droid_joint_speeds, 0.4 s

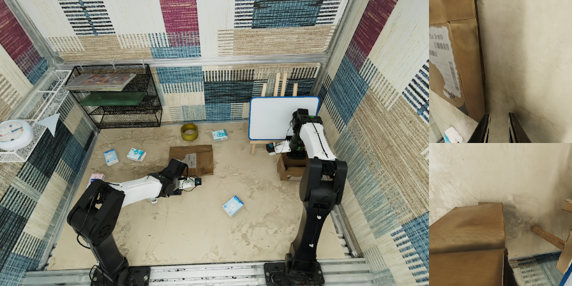R joints -9 118 106 -69 0 -95, 428 -370 107, 13 -2 -99, 99 -6 13, 3. L joints -32 103 55 -12 -17 63, 372 136 21, 54 1 -84, -84 0 -54, 18. Camera -108 -48 901, 62 1 -79, -2 -100 -3

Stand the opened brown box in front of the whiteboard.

[0.00, -0.02, -0.06, 0.05, 0.01, -0.01, 0.70, 0.01, 0.00, -0.01, 0.01, 0.02, 0.00, 0.79]
